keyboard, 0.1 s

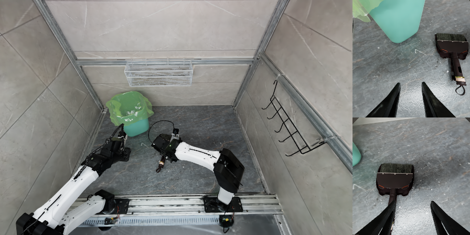R -2 770 408, 15 77 62, 98 -4 -19, 67. L -290 746 370, 7 79 61, 99 1 -13, 44. Camera 902, 0 77 64, 100 0 0

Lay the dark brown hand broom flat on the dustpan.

R> a1
